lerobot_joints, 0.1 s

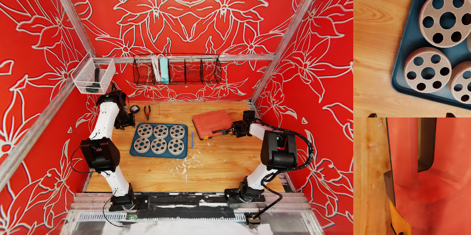R joints -11 96 54 -17 -12 -109, 393 -349 54, 54 11 -83, 82 15 55, 23. L joints 1 105 106 -85 0 -8, 357 315 192, 11 -1 -99, 18 -98 3, 60. Camera -143 45 865, 64 -2 -77, -5 -100 -2
{"right_j1.pos": -11.2, "right_j2.pos": 96.2, "right_j3.pos": 54.3, "right_j4.pos": -16.8, "right_j5.pos": -12.1, "right_j6.pos": -108.8, "right_grip.pos": 26, "left_j1.pos": 1.3, "left_j2.pos": 104.8, "left_j3.pos": 105.7, "left_j4.pos": -85.0, "left_j5.pos": 0.2, "left_j6.pos": -8.4, "left_grip.pos": 66}

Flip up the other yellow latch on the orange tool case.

{"right_j1.pos": -10.8, "right_j2.pos": 97.8, "right_j3.pos": 53.5, "right_j4.pos": -20.6, "right_j5.pos": -10.2, "right_j6.pos": -107.8, "right_grip.pos": 19, "left_j1.pos": 1.3, "left_j2.pos": 104.8, "left_j3.pos": 105.7, "left_j4.pos": -85.0, "left_j5.pos": 0.2, "left_j6.pos": -8.4, "left_grip.pos": 66}
